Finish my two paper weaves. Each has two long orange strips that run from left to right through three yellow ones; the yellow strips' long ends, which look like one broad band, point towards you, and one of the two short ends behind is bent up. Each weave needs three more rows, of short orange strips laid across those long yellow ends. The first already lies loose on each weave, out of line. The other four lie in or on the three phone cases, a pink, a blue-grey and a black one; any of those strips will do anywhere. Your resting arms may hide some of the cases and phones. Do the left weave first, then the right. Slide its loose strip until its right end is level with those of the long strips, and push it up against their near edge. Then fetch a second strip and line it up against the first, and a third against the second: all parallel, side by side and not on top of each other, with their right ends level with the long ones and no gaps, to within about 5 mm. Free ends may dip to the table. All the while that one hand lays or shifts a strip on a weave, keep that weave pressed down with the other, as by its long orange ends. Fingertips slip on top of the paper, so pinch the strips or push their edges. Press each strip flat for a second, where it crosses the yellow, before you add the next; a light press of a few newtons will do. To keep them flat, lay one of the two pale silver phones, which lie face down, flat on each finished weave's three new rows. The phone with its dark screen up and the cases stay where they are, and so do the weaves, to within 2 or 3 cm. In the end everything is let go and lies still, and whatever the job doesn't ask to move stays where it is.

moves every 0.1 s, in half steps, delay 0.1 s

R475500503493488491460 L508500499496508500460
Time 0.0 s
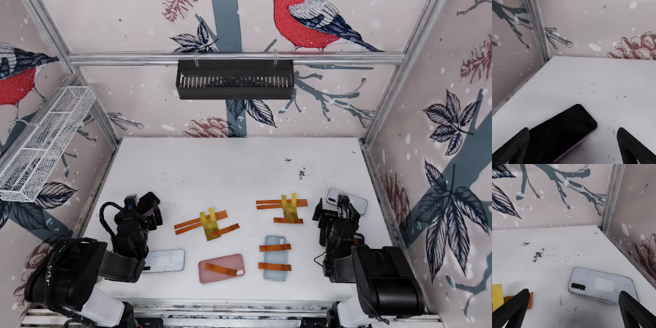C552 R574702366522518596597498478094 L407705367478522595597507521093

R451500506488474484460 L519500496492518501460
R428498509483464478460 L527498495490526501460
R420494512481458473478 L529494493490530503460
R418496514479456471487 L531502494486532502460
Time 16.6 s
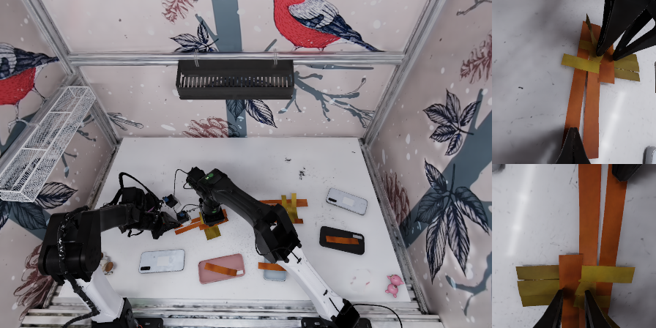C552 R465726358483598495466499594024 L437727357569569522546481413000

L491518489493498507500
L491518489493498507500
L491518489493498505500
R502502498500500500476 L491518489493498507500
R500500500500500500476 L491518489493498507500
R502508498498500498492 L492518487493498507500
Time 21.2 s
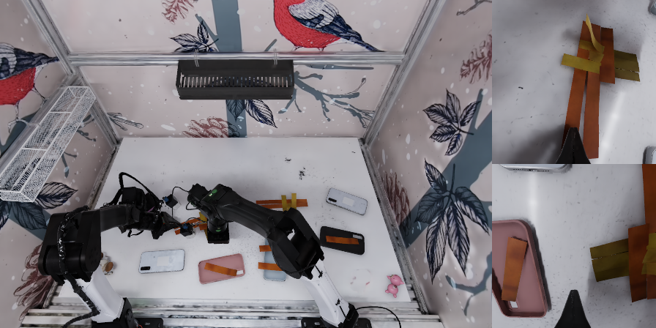C552 R475719337490599495492504600000 L437727357569569522546481413000

R507440446516538518500 L493518489493498505500
R509448447516538516500 L491518489493498505500
R500450470514530516500 L491518489493498505500
R498452480514528518500 L493518489493498505500
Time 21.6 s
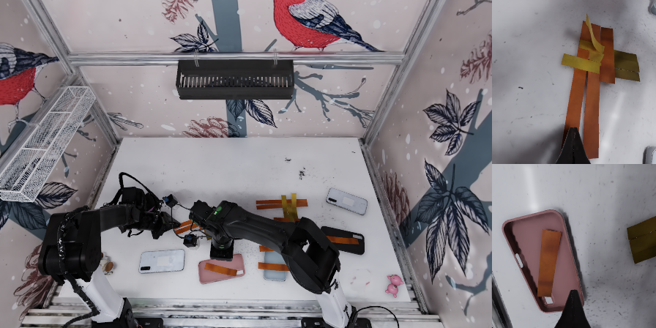C552 R479718327491600498505502600000 L437727357569569522546481413000

R498456484514524518500 L493518489493498505500
R502458480512522518500 L492518487493498505500
R498454480512518518500 L491518489493498505500
R494454485512516518500 L493518489493498505500
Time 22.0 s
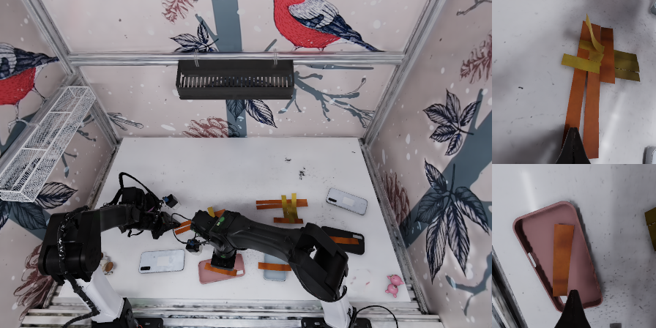C552 R481718320490600501516501599000 L437727357569569522546481413000

R495454491512514518500 L491518489493498505500
R495456493512512518500 L491518489493498505500
R497456494512512518500 L491518489493498505500
R495456493512512516500 L493518489493498505500
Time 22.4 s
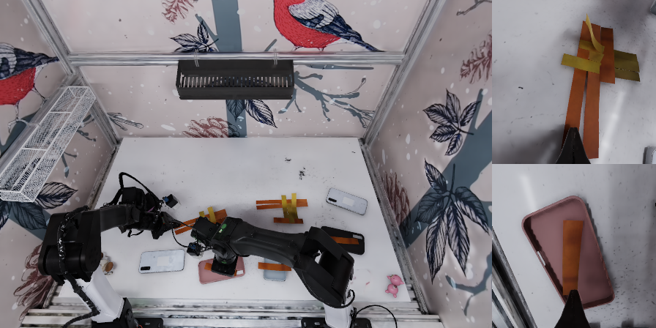C552 R482719317489599502521500598000 L437727357569569522546481413000

R495456495510510515500 L493518489493498505500
R492456501510508515500 L491518489493498505500
R493456505510506515500 L491518489493498505500
R491456507510504515500 L493518489493498505500
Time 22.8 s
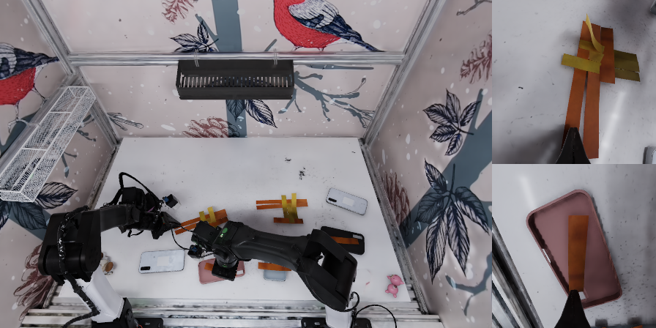C552 R482719315489599502523500597000 L437727357569569522546481413000

R491456507510504515500 L493518489493498505500
R491456507510504515500 L494518487493498505500
R491456507510504515500 L493518489493498505500
R491458507510502513500 L491518489493498505500
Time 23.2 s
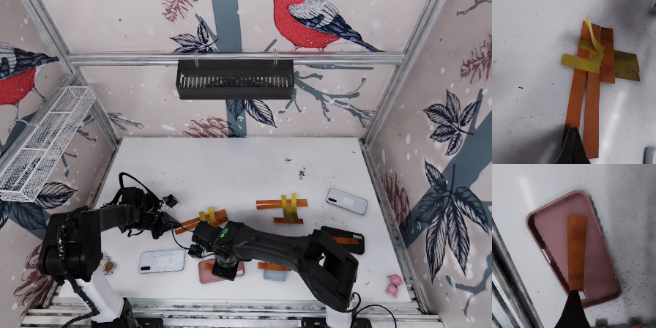C552 R482718315488599504525499597000 L437727357569569522546481413000

R493468505507502511500 L491518489493498505500
R496486503503500504500 L493518489493498505500
L493518489493498505500
L493518489493498505500
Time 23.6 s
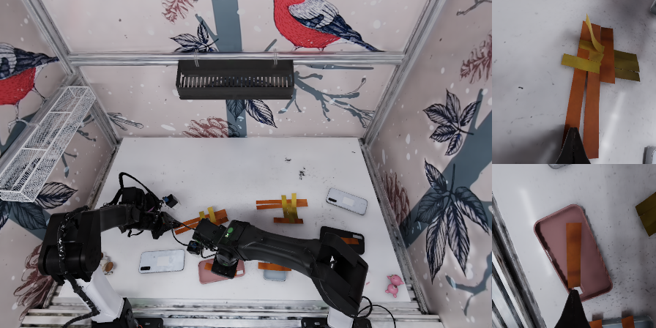C552 R481713316483598507525497597000 L437727357569569522546481413000

L491518489493498505500
L493518489493498505500
L491518489493498505500
L491518489493498505500
R487518504499498496533 L493518489493498505500
R473534509495496491533 L493518489493498505500
R460546513493496489522 L493518489493498505500
R454546514493494489500 L492518487493498505500
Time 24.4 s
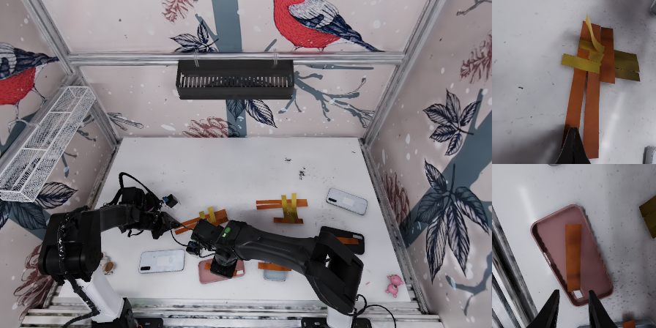C552 R480716317485599506525498597032 L437727357569569522546481413000

R465532510495494491500 L491518489493498505500
R477524505497494494500 L493518489493498505500
R490524501495496491500 L493518489493498505500
R498526498495496491500 L491518489493498505500
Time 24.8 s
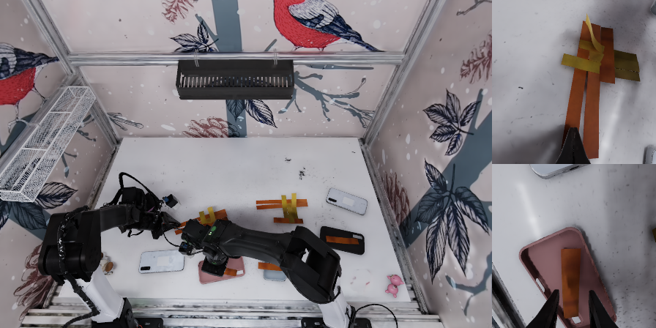C552 R474722319489599504524498597032 L437727357569569522546481413000

R498520498495496493500 L491518489493498505500
R500516498497496494500 L494518487493498505500
R498516498497496494500 L493518489493498505500
R498520498495498493500 L493518489493498505500
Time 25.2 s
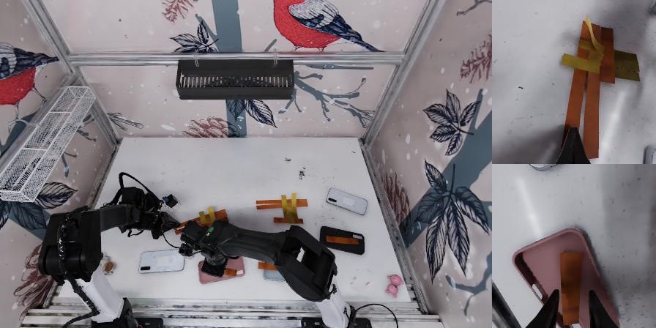C552 R474724319491600503524499597032 L437727357569569522546481413000

R498524498495498491500 L491518489493498505500
R498522498495498493500 L491518489493498505500
R498514498497498494500 L493518489493498505500
R498508498 L494518487493498505500
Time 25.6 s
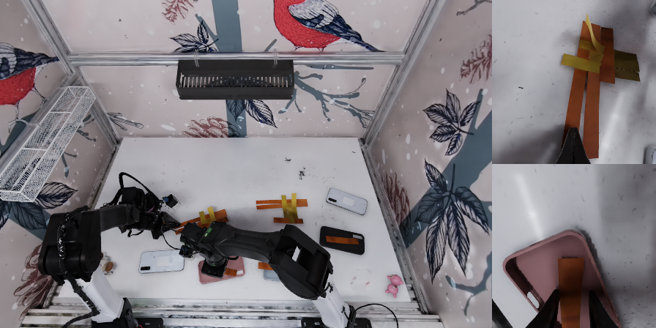C552 R474728319494600502524500597032 L437727357569569522546481413000

R498504498 L493518489493498505500
R500504498 L493518489493498505500
R500504498 L494518487493498505500
R500504498 L494518487493498505500
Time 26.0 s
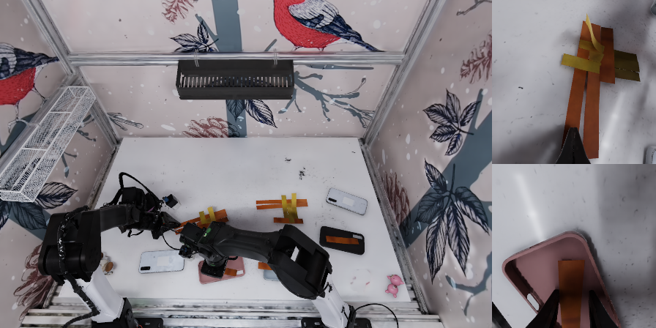C552 R474728319494600502524500597032 L437727357569569522546481413000

R502504498 L491518489493498505500
R504504497 L491518489493498505500
R502504498 L493518489493498505500
R502504498 L493518489493498505500
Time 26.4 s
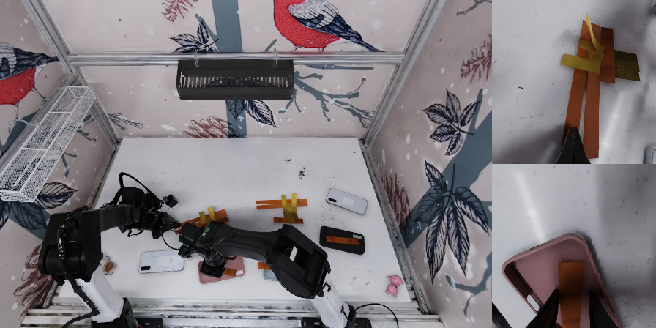C552 R474728319495600501523500597032 L437727357569569522546481413000

R502504498 L491518489493498505500
R502504498 L493518489493498505500
R502504498 L493518489493498505500
R502504498498500500478 L493518489493498505500
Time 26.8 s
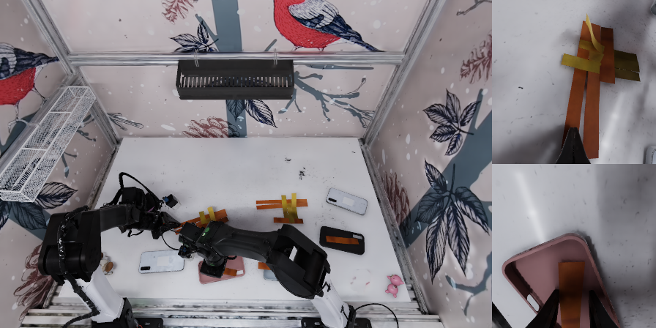C552 R474728319495600501523500597032 L437727357569569522546481413000

R502504498498500500478 L493518489493498505500
R502504496498500500487 L491518489493498505500
R504504499498500500495 L491518489493498505500
R504502499500500500495 L493518489493498505500
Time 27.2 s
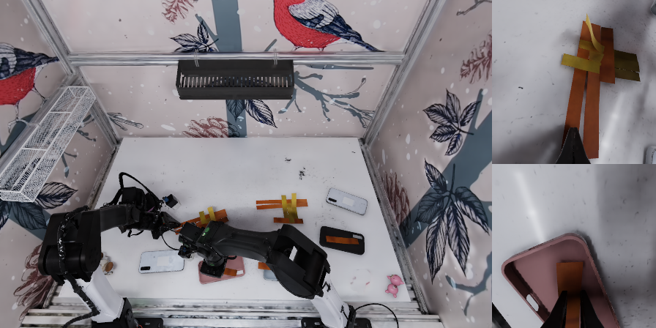C552 R474728319495600501523500597016 L437727357569569522546481413000

R504504499500500500495 L493518489493498505500
R498484502501500504505 L493518489493498505500
R493464505505500509500 L493518489493498505500
R496438503508500515500 L491518489493498505500
R498410502511502522500 L491518489493498505500
R492404529512490520500 L493518489493498505500
R483408560512478516500 L493518489493498505500
R478432564509476509500 L491518489493498505500
R482458578506470503500 L493518489493498505500
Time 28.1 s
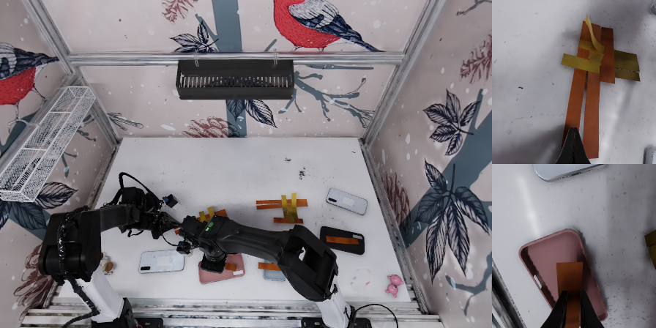C552 R473718322489599505517497598016 L437727357569569522546481413000

R489486577501464494500 L493518489493498505500
R491496557499468494500 L491518489493498505500
R490496561499466496500 L491518489493498505500
R490492563496462498500 L493518489493498505500
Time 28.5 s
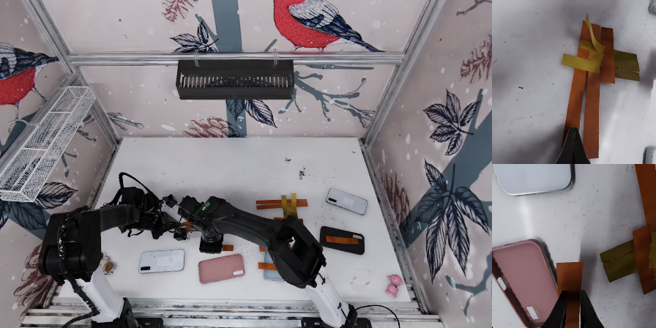C552 R471718334492600504503496600016 L437727357569569522546481413000

R485486553498468500500 L493518489493498505500
R491492553498468500500 L493518489493498505500
R499496542498468500500 L491518489493498505500
R490496545498470502500 L493518489493498505500
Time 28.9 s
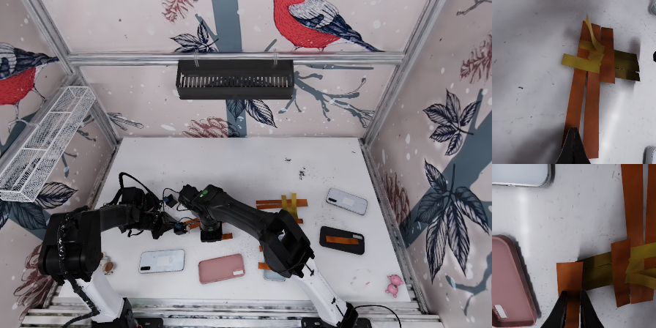C552 R469720342494600502490498599016 L437727357569569522546481413000

R494492534498476502500 L494518487493498505500
R497494528498480502500 L491518489493498505500
R500494520498482502500 L491518489493498505500
R498494518498484502500 L493518489493498505500
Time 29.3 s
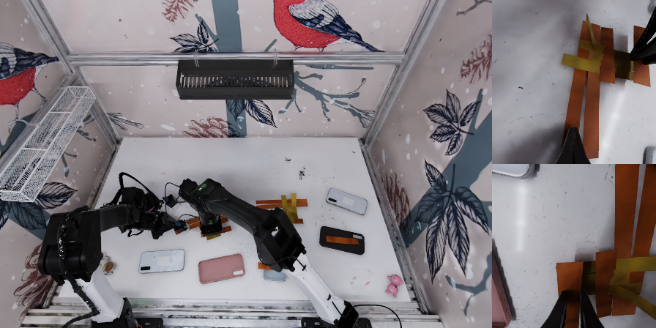C552 R468723349495600500476499597016 L437727357569569522546481413000

R496496518498486502500 L493518489493498505500
R498494518498488504500 L493518489493498505500
R498492518498488504500 L491518489493498505500
R498492518498490504500 L491518489493498505500
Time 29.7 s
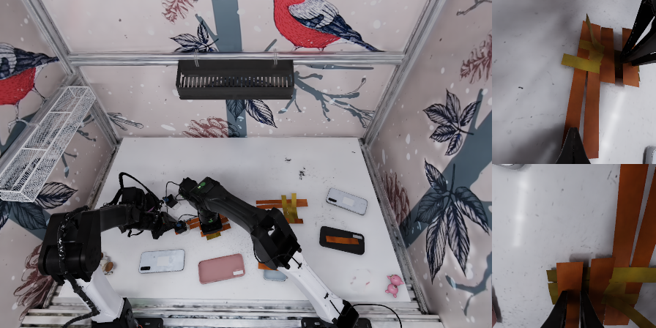C552 R467726351496600498469501595016 L437727357569569522546481413000

R496490516500492504500 L493518489493498505500
R499488510500494504500 L493518489493498505500
R501484504 L493518489493498505500
R499480506 L493518489493498505500
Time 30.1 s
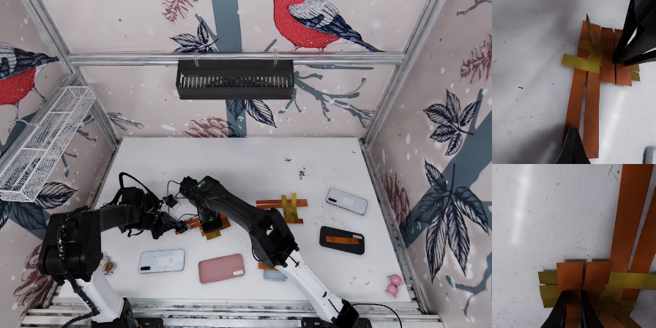C552 R467727352497600497465501594016 L437727357569569522546481413000

R499480506 L491518489493498505500
R499480506 L491518489493498505500
R499482506 L493518489493498505500
R497484506 L493518489493498505500
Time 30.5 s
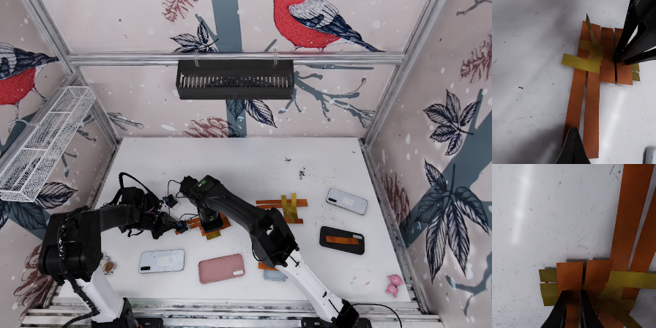C552 R467727353496600497464502593016 L437727357569569522546481413000

R496486503 L494518487493498505500
R496488501 L493518489493498505500
R498494498 L491518489493498505500
L494518487493498505500
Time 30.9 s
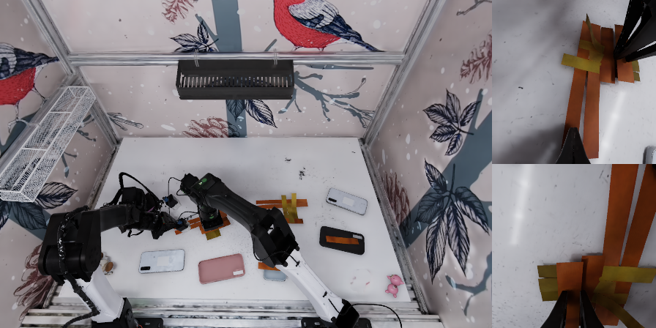C552 R467725353495600497464501593016 L437727357569569522546481413000

L493518489493498505500
L493518489493498505500
R500504502 L493518489493498505500
R501510504 L491518489493498505500
R500510504 L491518489493498505500
R500508504 L493518489493498505500
R500508504 L493518489493498505500
R500508504 L493518489493498505500
R500508504 L491518489493498505500
R500508504 L491518489493498505500
R500506504 L493518489493498505500
R500504504 L493518489493498505500
R500504502 L491518489493498505500
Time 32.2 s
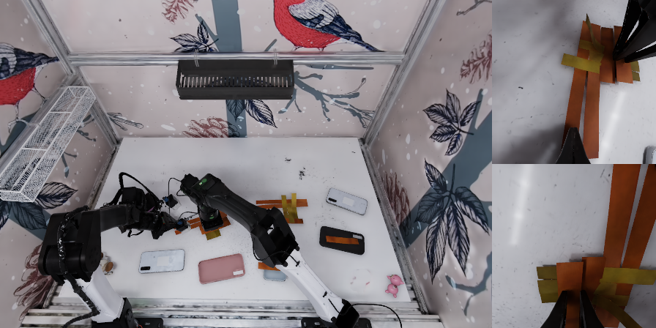C552 R467726353495600497464501593016 L437727357569569522546481413000

R502504502 L491518489493498505500
L493518489493498505500
L493518489493498505500
L493518489493498505500
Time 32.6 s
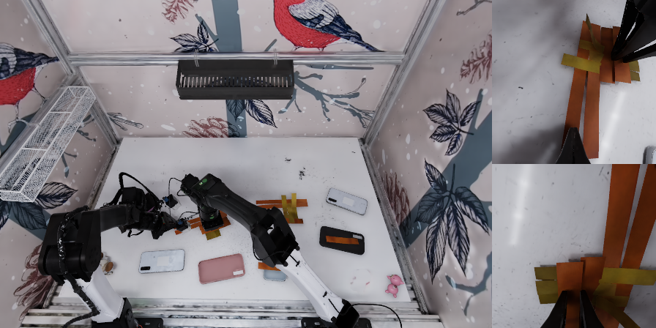C552 R467726354495600497464501593016 L437727357569569522546481413000

L493518489493498505500
L493518489493498505500
R500500500500500500514 L491518489493498505500
R500500500500500500508 L491518489493498505500
L493518489493498505500
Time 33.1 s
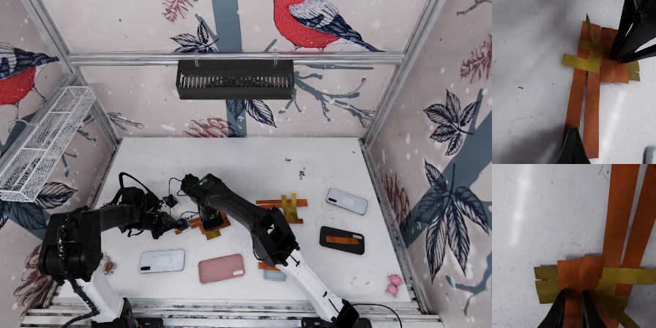C552 R467726354495600497464501593023 L437727357569569522546481413000

L493518489493498505500
L493518489493498505500
L493518489493498505500
L493518489493498505500
L493518489493498505500
L491518489493498505500
L491518489493498505500
L493518489493498505500
L494518487493498505500
L491518489493498505500
L491518489493498505500
L493518489493498505500
R500500500500500500476 L493518489493498505500
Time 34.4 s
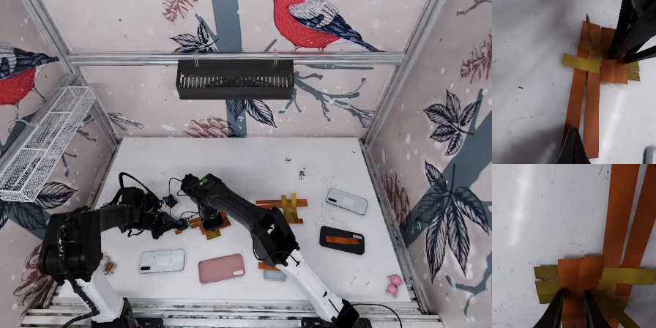C552 R467726354495600497464501593024 L437727357569569522546481413000

R500500500500500500476 L491518489493498505500
R500506498498500498492 L493518489493498505500
R502510498 L493518489493498505500
R502516498 L493518489493498505500
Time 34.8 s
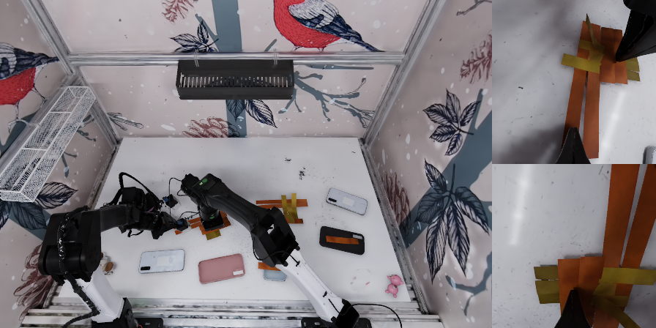C552 R467726354495600497464501593000 L437727357569569522546481413000

R502522496497500496500 L493518489493498505500
R504526497495500495500 L491518489493498505500
R504526497495500495500 L493518489493498505500
R502524496497500496500 L493518489493498505500
R502524496497500496500 L493518489493498505500
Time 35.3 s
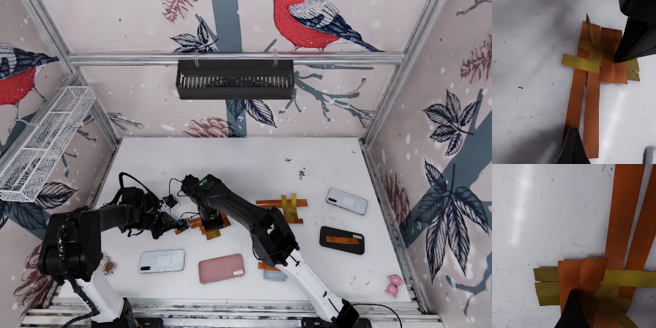C552 R467727354495600497464501593000 L437727357569569522546481413000

R502524496497500496500 L491518489493498505500
R502524496497500496500 L491518489493498505500
R504524497497500496500 L493518489493498505500
R504522497497500496500 L493518489493498505500
R502522496 L493518489493498505500
R502522496 L493518489493498505500
R502520496 L491518489493498505500
R502520496 L493518489493498505500
R502520496 L493518489493498505500
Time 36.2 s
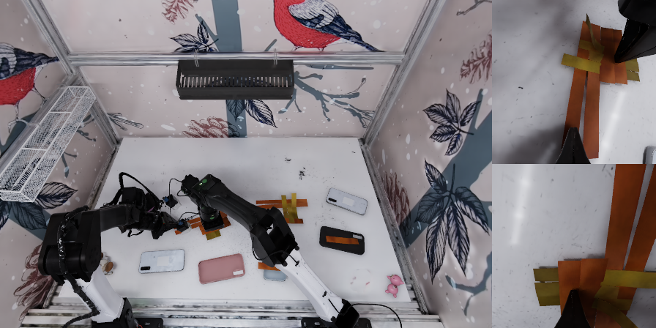C552 R467727354495600496464502593000 L437727357569569522546481413000

R502520496 L493518489493498505500
R502520496 L493518489493498505500
R504520497 L493518489493498505500
R502520496 L491518489493498505500
R502520496 L493518489493498505500
R502520496 L493518489493498505500
R502520496 L493518489493498505500
R502520496 L491518489493498505500
R502520496 L491518489493498505500
R502520496 L494518487493498505500
R500500500500500500500 L493518489493498505500
R498480502504500502500 L491518489493498505500
R498460502505500507500 L493518489493498505500
R500442500507502509500 L493518489493498505500
R520428484507504507500 L493518489493498505500
R540416467507508505500 L493518489493498505500
R556404456507512505500 L493518489493498505500
R555400464511514509500 L491518489493498505500
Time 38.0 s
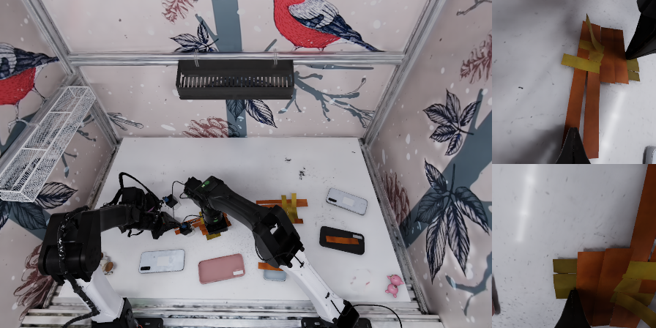C552 R473726349499600493465506594000 L437727357569569522546481413000

R554402472517516512500 L494518487493498505500
R560414473517518512500 L493518489493498505500
R542430489515516510500 L491518489493498505500
R544436489517516510500 L491518489493498505500
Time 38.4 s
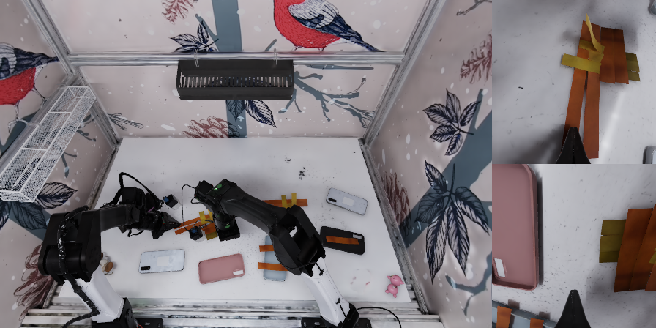C552 R484719341499600493471506595000 L437727357569569522546481413000

R548442486519518512500 L493518489493498505500
R570442470517518510500 L493518489493498505500
R546438486519516512500 L494518487493498505500
R543442491520516515500 L491518489493498505500
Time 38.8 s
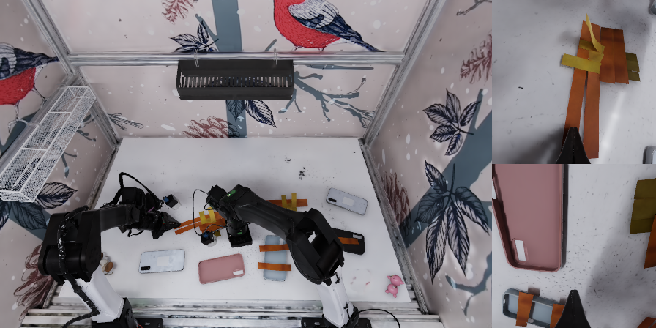C552 R492717336500600494476506597000 L437727357569569522546481413000

R548456484519518512500 L491518489493498505500
R570468468517520510500 L493518489493498505500
R548462484517516510500 L493518489493498505500
R546464487519518512500 L494518487493498505500
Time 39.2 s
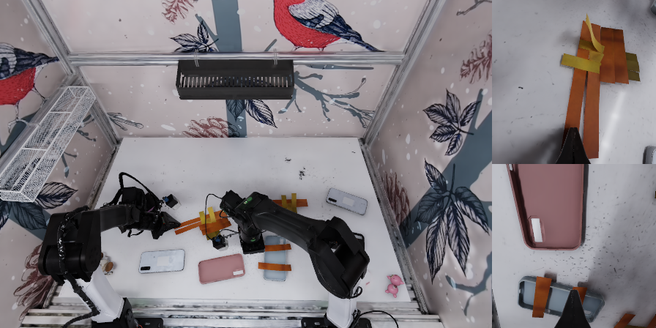C552 R503715329498600497484503599000 L437727357569569522546481413000

R548472486521518513500 L493518489493498505500
R566480474519520512500 L491518489493498505500
R548474484519518512500 L493518489493498505500
R535472494520516515500 L493518489493498505500
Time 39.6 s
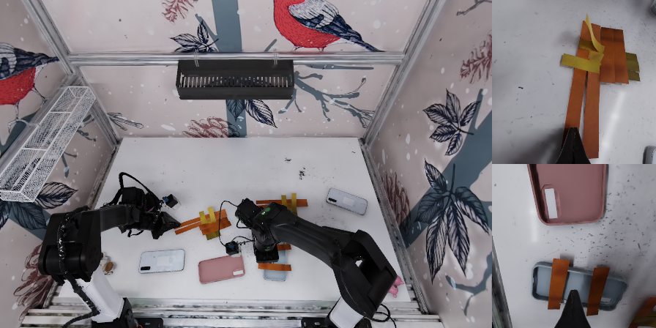C552 R513715324496600500491499600000 L437727357569569522546481413000

R529476497520516515500 L493518489493498505500
R533482492519514512500 L491518489493498505500
R527478495519514512500 L494518487493498505500
R520478500519512512500 L493518489493498505500
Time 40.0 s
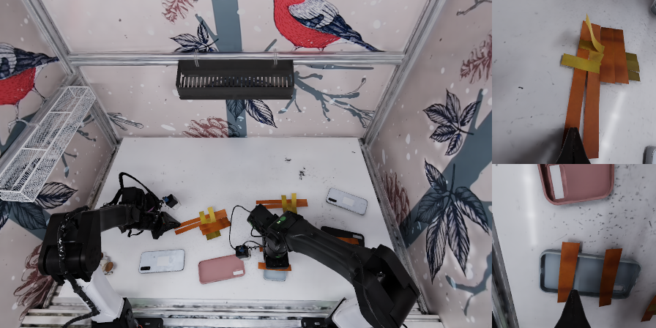C552 R519715320493600504497495600000 L437727357569569522546481413000

R516480504519512510500 L491518489493498505500
R514480504517510510500 L493518489493498505500
R514480504517510510500 L493518489493498505500
R514480504515510510500 L493518489493498505500
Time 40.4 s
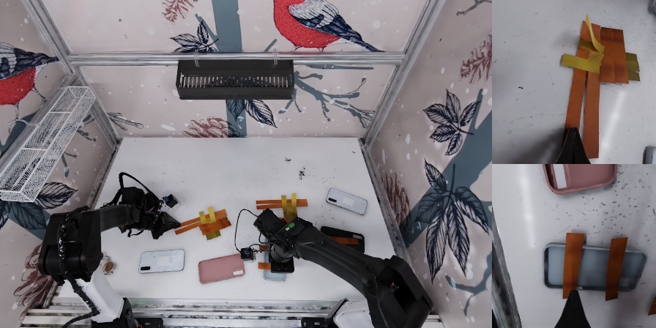C552 R521715319491599507500493600000 L437727357569569522546481413000

R514480504515510508500 L493518489493498505500
R509480507515508508500 L493518489493498505500
R505480509513506508500 L493518489493498505500
R501480510513506508500 L493518489493498505500
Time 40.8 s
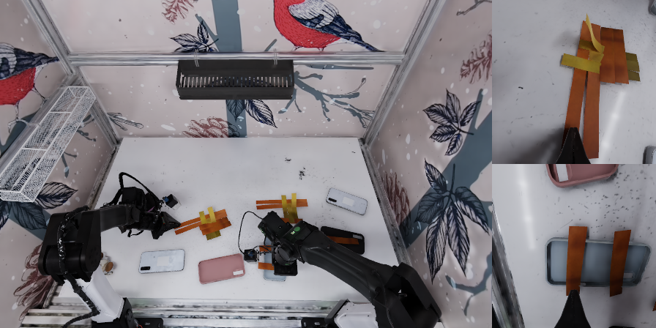C552 R524715318490599509502491600000 L437727357569569522546481413000

R499480512513506508500 L493518489493498505500
R499480510511504505500 L493518489493498505500
R499480510511504505500 L491518489493498505500
R499482508509504505500 L493518489493498505500
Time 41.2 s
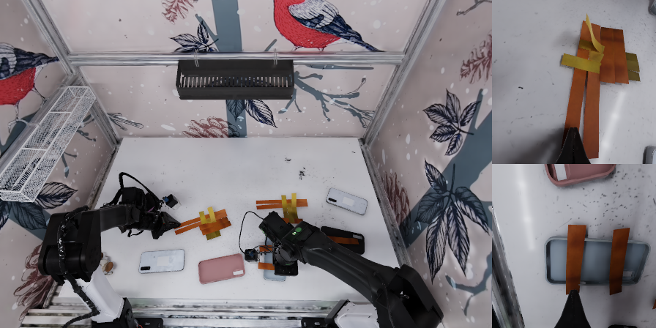C552 R524715318490599510503491600000 L437727357569569522546481413000

R499488506507502505500 L494518487493498505500
R500496504 L493518489493498505500
L493518489493498505500
L493518489493498505500
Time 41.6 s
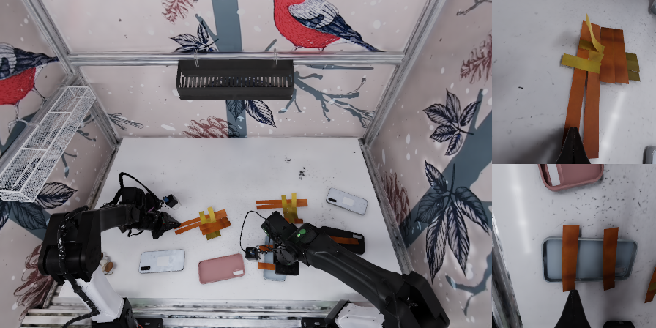C552 R524713319487598514505486599000 L437727357569569522546481413000

L493518489493498505500
L491518489493498505500
L493518489493498505500
R490514501495502495533 L493518489493498505500
R477526503489504493533 L493518489493498505500
R465536504485504488522 L491518489493498505500
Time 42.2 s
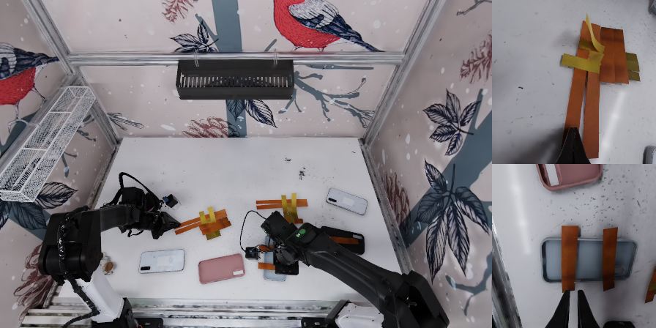C552 R524714319488598513506487599021 L437727357569569522546481413000

R457532509487504490500 L493518489493498505500
R460512513494504497500 L493518489493498505500
R472510513496504498500 L494518487493498505500
R485512508495502495500 L493518489493498505500
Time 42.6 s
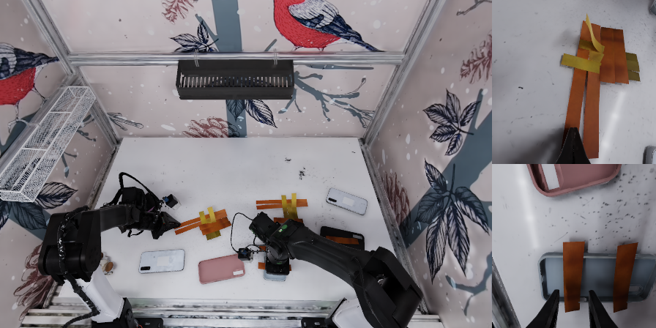C552 R520720319495600506507494600032 L437727357569569522546481413000

R487516504493500493500 L493518489493498505500
R487510504495498495500 L493518489493498505500
R487506504496498498500 L491518489493498505500
R487506504496498498500 L493518489493498505500
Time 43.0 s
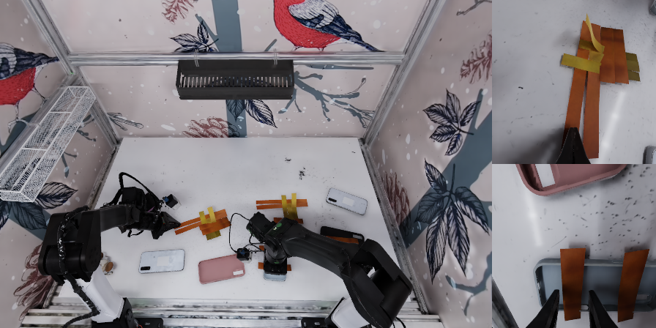C552 R520723319498600502508498600032 L437727357569569522546481413000

R487510504495498495500 L493518489493498505500
R490512503495498495500 L493518489493498505500
R490512503495498495500 L493518489493498505500
R490504503 L493518489493498505500
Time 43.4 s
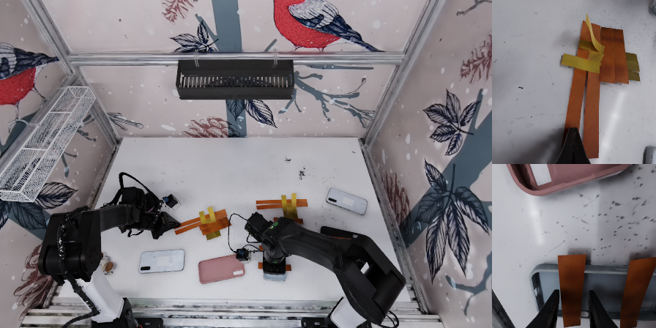C552 R520726319501600500508500600032 L437727357569569522546481413000

R490500503 L493518489493498505500
R490496503 L494518487493498505500
R490496503 L494518487493498505500
R490496503 L494518487493498505500
R490496503 L491518489493498505500
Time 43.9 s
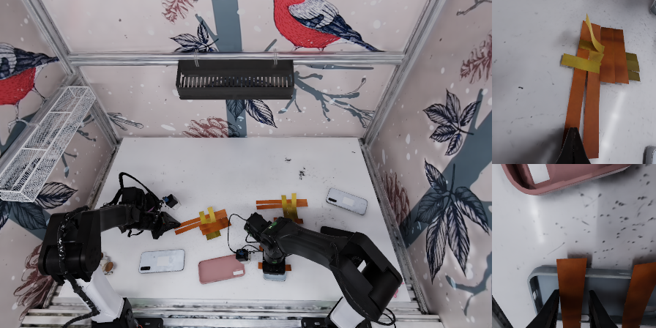C552 R520726319501600499508501600032 L437727357569569522546481413000

R492496501 L494518487493498505500
R498498498 L493518489493498505500
R503500494 L493518489493498505500
R505500495 L493518489493498505500
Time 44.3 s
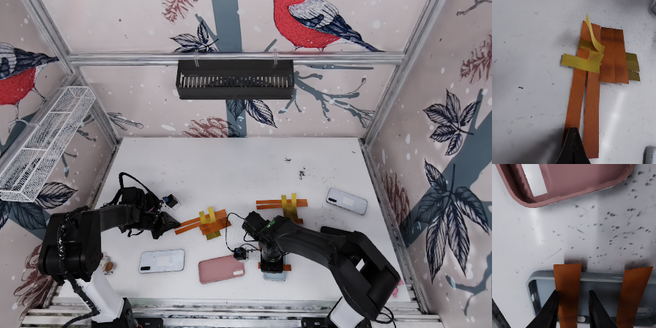C552 R518726320501600500507500600032 L437727357569569522546481413000

R505500495 L493518489493498505500
R502500496 L493518489493498505500
L493518489493498505500
L493518489493498505500
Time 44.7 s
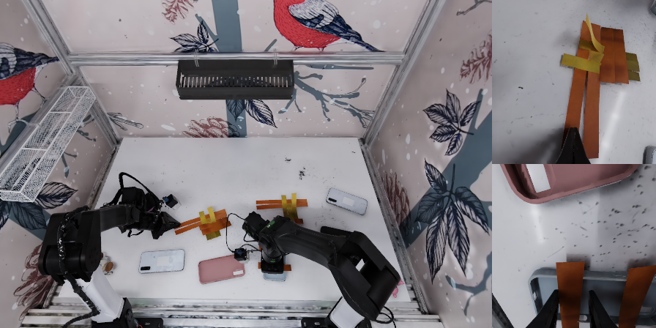C552 R519726320502600499507501600032 L437727357569569522546481413000

L493518489493498505500
L493518489493498505500
R500500502500500500478 L494518487493498505500
R500500502500500500478 L493518489493496505500
R500500502500500500488 L493518489493498505500
